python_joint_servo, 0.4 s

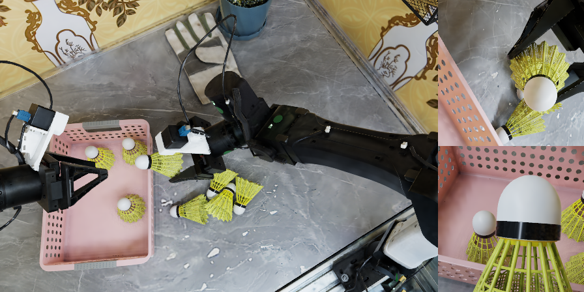R joints 23 103 62 -1 -47 -32, 356 -13 138, 18 87 -46, 98 -20 1, 63. L joints -8 115 106 -73 53 34, 384 110 209, -3 -80 -60, -71 -40 58, 45. Camera 159 -3 745, 28 -16 -95, -49 -87 0
right.servo_j([0.408, 1.796, 1.084, -0.016, -0.825, -0.562])
right.gripper.move(0.063)
left.servo_j([-0.146, 2.006, 1.842, -1.266, 0.926, 0.588])
left.gripper.move(0.045)

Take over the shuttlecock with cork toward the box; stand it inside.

right.servo_j([0.398, 1.810, 1.055, 0.098, -0.888, -0.546])
right.gripper.move(0.058)
left.servo_j([-0.155, 1.963, 1.779, -1.215, 0.997, 0.626])
left.gripper.move(0.046)
